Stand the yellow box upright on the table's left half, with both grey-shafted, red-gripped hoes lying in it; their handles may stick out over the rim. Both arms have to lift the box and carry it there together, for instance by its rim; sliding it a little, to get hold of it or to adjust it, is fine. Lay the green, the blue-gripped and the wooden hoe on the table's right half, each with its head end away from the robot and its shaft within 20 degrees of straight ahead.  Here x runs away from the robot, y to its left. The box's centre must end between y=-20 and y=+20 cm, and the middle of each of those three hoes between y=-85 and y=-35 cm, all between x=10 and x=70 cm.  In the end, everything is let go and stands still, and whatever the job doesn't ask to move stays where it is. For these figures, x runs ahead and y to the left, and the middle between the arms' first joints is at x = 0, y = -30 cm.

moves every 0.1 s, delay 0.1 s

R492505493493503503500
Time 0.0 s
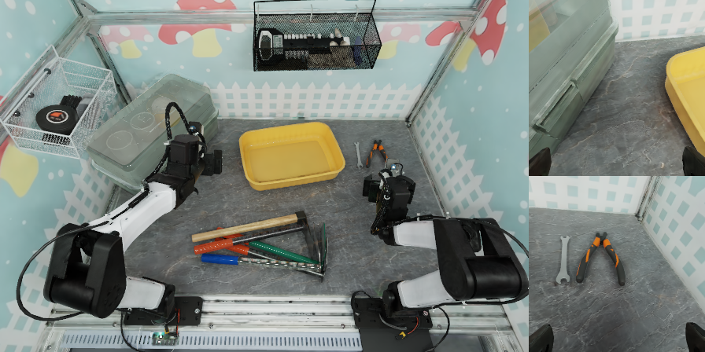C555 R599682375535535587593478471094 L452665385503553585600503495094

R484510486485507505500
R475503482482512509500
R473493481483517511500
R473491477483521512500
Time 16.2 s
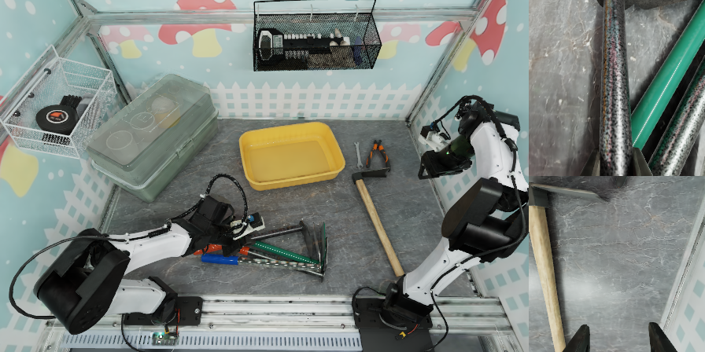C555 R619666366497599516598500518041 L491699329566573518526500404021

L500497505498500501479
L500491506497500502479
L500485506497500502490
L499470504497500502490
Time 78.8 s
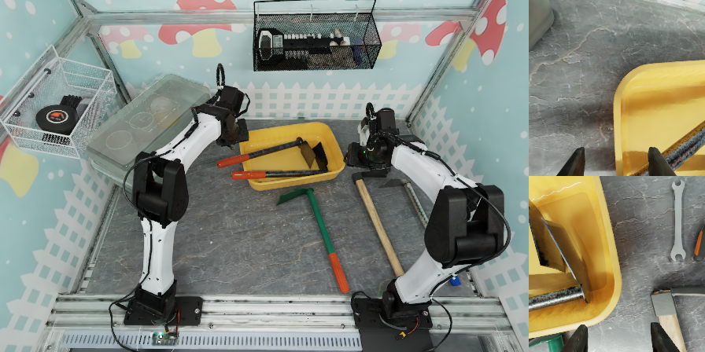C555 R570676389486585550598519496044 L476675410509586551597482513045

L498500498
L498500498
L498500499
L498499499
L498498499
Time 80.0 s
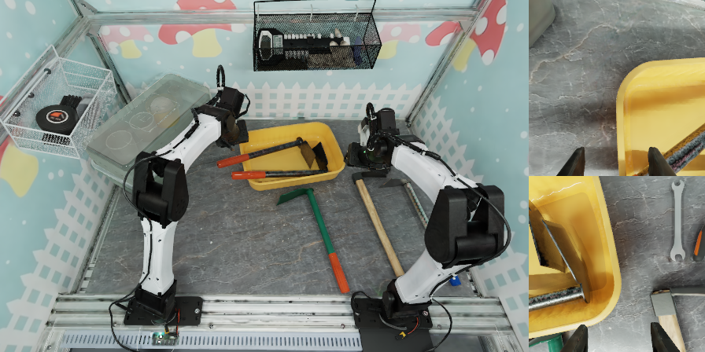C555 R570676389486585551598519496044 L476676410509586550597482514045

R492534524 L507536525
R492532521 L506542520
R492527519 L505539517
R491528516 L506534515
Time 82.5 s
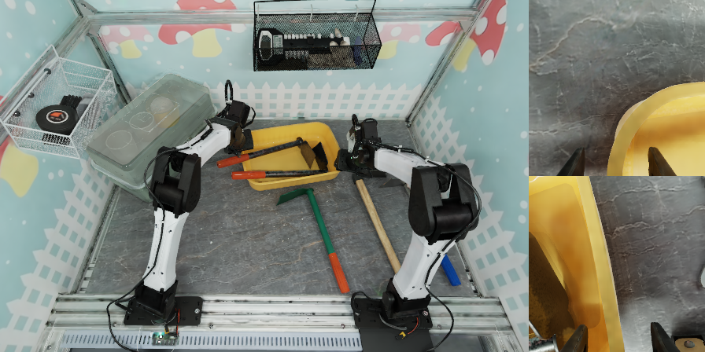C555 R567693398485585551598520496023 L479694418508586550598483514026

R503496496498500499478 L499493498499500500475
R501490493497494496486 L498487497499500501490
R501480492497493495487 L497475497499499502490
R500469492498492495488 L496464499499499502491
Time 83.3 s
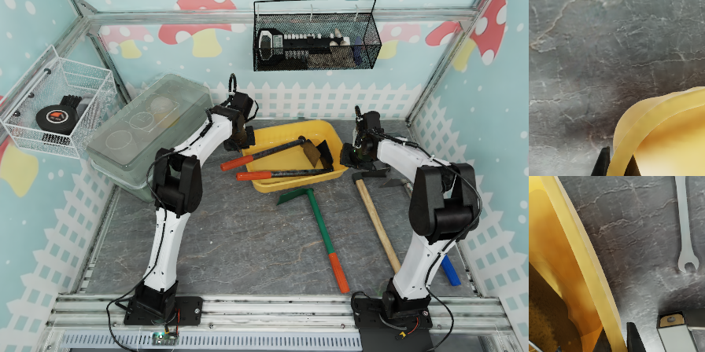C555 R570685397491589545597518484009 L480683413508591540599487511009

R471432494506480499492 L471435493513486497492
R458447494506474500492 L455450472513480497492
R444461493505468501492 L440461452511474498492
R435466497506466503492 L433462448512471501492
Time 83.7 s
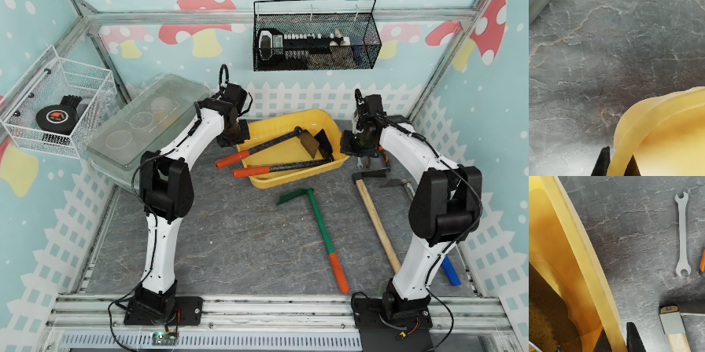C555 R565675397489589544599515493009 L475676404506591540597485519009

R433468503508465504492 L434464451514471502492
R434471504508466504492 L437469452514471503492
R434473502507466504492 L440472450513471503492
R434474500506466504492 L441474449512472504492
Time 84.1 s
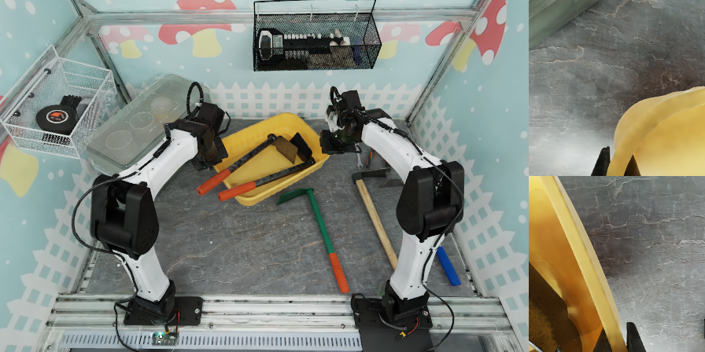C555 R544673397476589538596517521009 L455673379493591540588486546009

R432475497506467504492 L443476448511472505492
R432476494505467504492 L444477446510472505492
R431479495505467504492 L449481447510472505492
R431481497506466504492 L453484448510472505492
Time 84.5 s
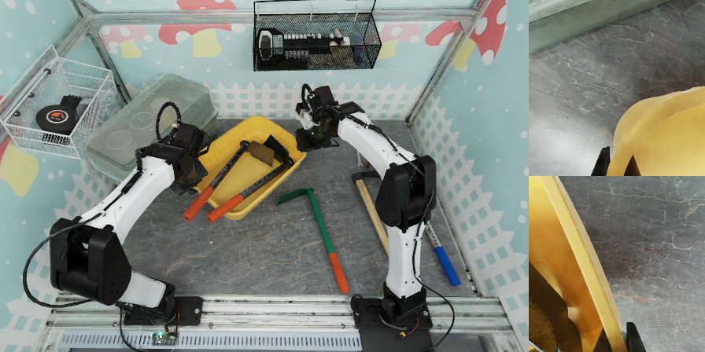C555 R523672399465588532588519545009 L441671359482590539574486566009

R442493496507472504492 L459497464511477504492
R455503493507478504492 L465508478511483504492
R472516490506484503492 L473521492511490503492
R480523492507487504492 L478527503511493503492
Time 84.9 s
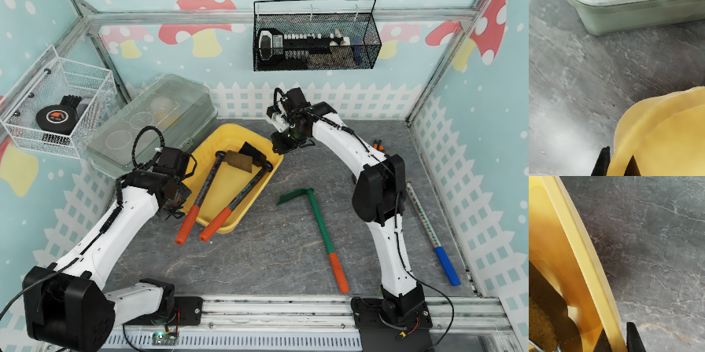C555 R508677398459587527579519558009 L432675346475589537563486576009

R486521494506489504492 L481525509511494504492
R490511496507490504492 L483516513512495504492
R492498503509490504492 L485506519514495504492
R493496505510490504492 L485504521514495504492
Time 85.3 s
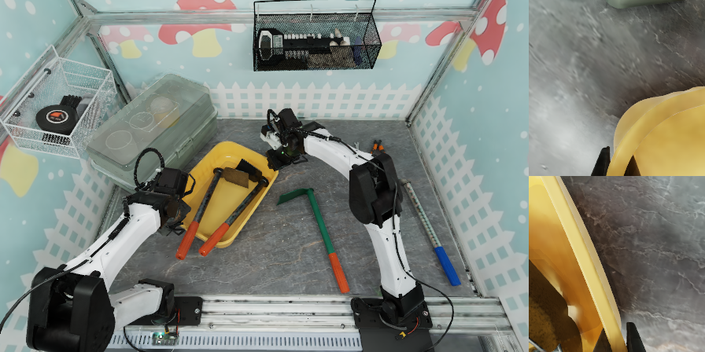C555 R505692394460589523579521558009 L430689342475591534563488577009

R495498503508490504492 L487506519512494504492
R497505500506490503492 L488510515509494505492
R498505498504490502492 L489506512507494504492
R497505496503489501492 L488503509506494504492
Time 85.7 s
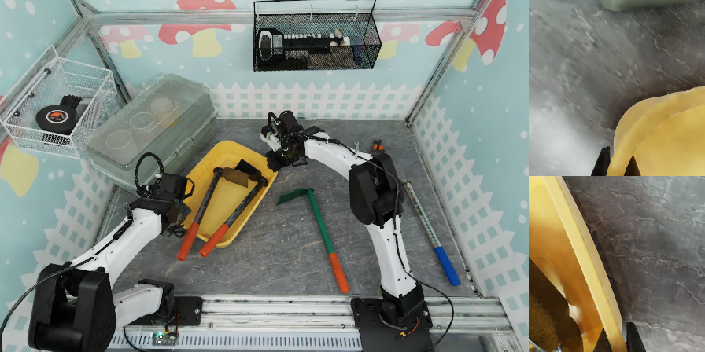C555 R504693395458587527579520558009 L429693344475589539563485576009

R496505496503489501492 L489503508506494504492
R496505496504489501492 L489503508506494504492
R497506495503489500532 L489504506505494504532
R497506494503489500532 L488505504504494504532
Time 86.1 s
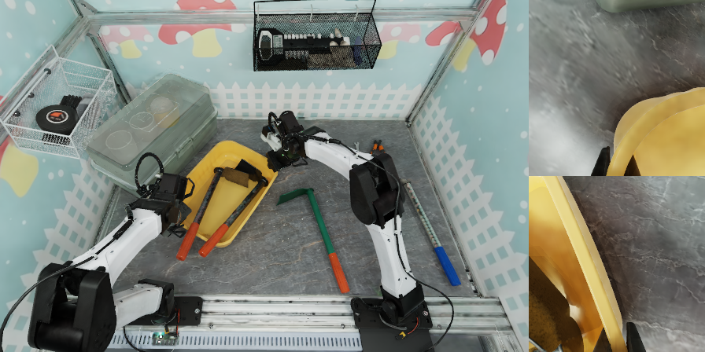C555 R504693396457586527578520559013 L429693344474588539563485576013

R502496493500491499523 L489492497501494503523
R505480494498495500500 L491480488498495503500
R506463495497496501500 L493465485498496502500
R508449496498498502500 L494454486499497502500
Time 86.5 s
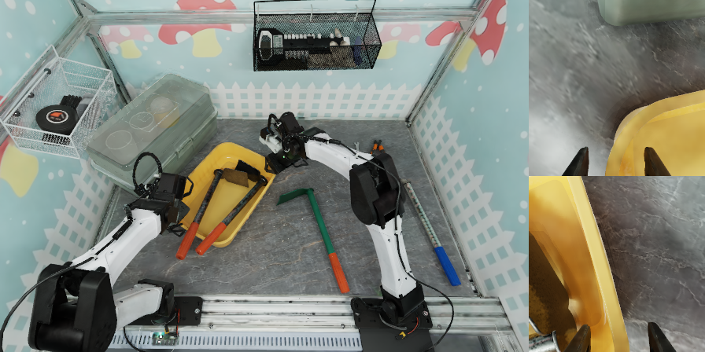C555 R505694394458587525574517565040 L427690345471587541562484577040

R505440500500498503500 L496452489499497501500
R504437499501499504500 L497456490499497501500
R501449497501499504500 L497474489497497501500
R502467494500499503500 L496490487496497502500
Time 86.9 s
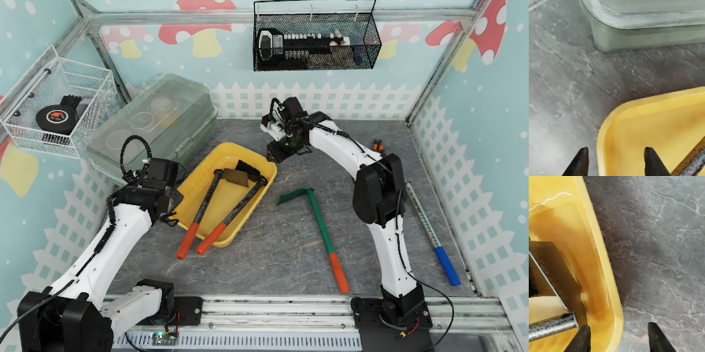C555 R506680397457587526573516566040 L427674346471584546561479577040

R503481491498499503500 L496501487495497502500
R502482493499499503500 L497502490496498501500
R500481496500499504500 L497501493497498501500
R500480497501499504500 L498500494
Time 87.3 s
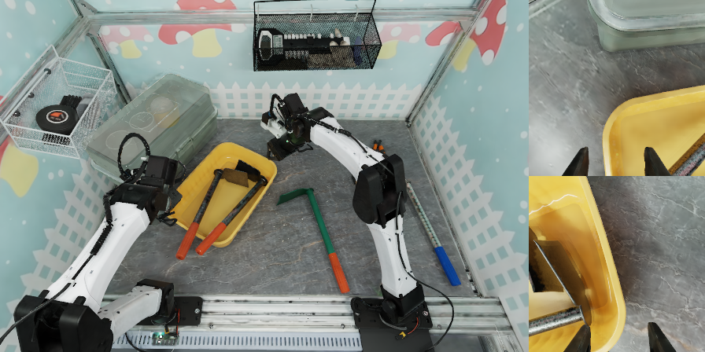C555 R507679395458587524573517566040 L426673344471585543560482578040

R500480498502499504500 L498499496
R499481500502499503500 L499499498
R499487500502499502500
R498495500
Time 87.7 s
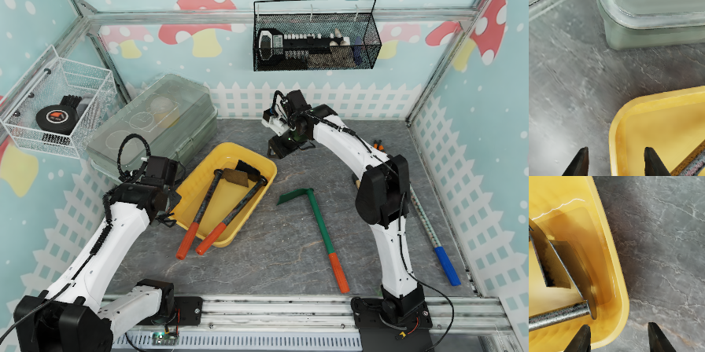C555 R506673395455586525572518567040 L426673343469586541559483579040

R500502499
R500504500
R500504500
R500504500
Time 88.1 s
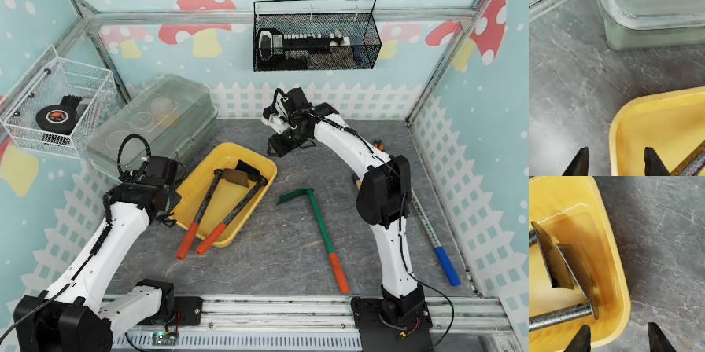C555 R506673395455585525572518567040 L426673343469586541559483579040

R500504500
R500504500
R500504500
R500504500
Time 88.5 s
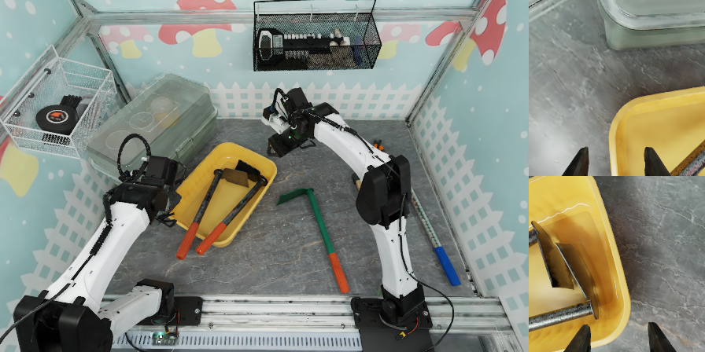C555 R506673395455585525572518567040 L426673343469586541559483579040

R500503500
R500503500
R500503500
R500503500
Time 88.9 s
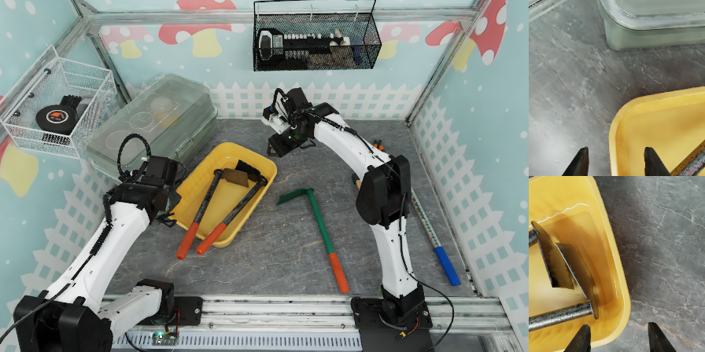C555 R506673395455585525572518567040 L426673343469586541559483579040

R500503500
R500503500
R500503500
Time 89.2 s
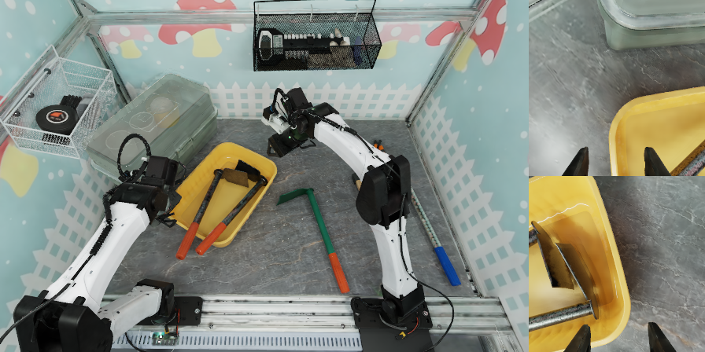C555 R506673395455585525572518567040 L426673343469586541559483579040

R500503500
R500503500
R501503501
R501503501
R500503500
done
